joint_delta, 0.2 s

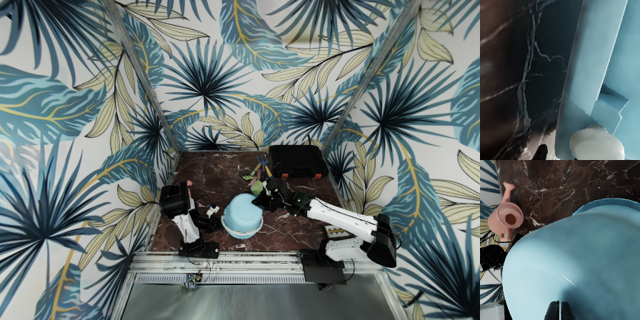R joints 59 78 61 -27 -7 71, 189 40 205, 25 68 -69, -7 -70 -71, 4. L joints 21 105 22 -48 59 40, 116 195 29, -1 -92 -39, 10 -39 91, 17. Camera -133 90 914, 64 4 -77, 6 -100 0

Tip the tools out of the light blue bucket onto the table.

R498503477503501497500 L569509517416457590499
